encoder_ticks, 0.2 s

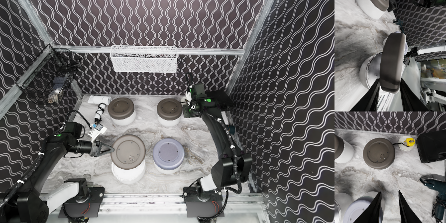R joints 11 83 86 -60 -1 3, 354 -234 246, 52 12 -84, 16 -99 -4, 34. L joints 1 59 43 -64 60 21, 168 162 183, 12 -86 -49, -48 -48 73, 39. Camera -153 -94 885, 62 -3 -78, -1 -100 3
2169,2992,3022,1362,2035,2077,34,2065,2714,2536,1324,2736,2288,39

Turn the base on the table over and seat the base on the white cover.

2164,2977,3009,1344,2055,2072,34,2124,2689,2447,1209,2798,2158,27
